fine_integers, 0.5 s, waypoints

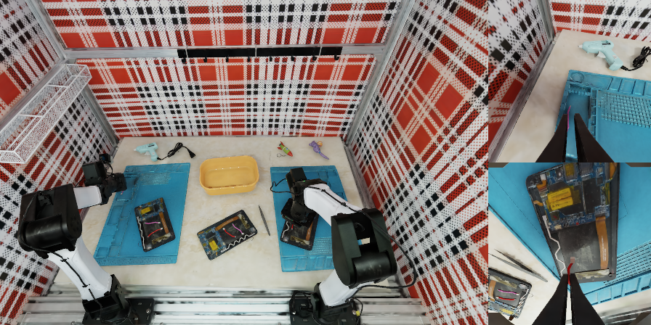R 274 -247 56, 9 2 -100, -53 -85 -7, 2. L 456 444 72, 74 18 -65, 23 -97 -1, 9. Camera -135 -86 873, 65 2 -76, 1 -100 -2
27402,-24696,5640,-29706,8530,-1269,236,45578,44390,7166,-27389,-3161,-12651,909

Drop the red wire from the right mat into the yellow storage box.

27928,-24785,6725,-29576,8627,-1733,0,45580,44389,7167,-27389,-3162,-12651,888
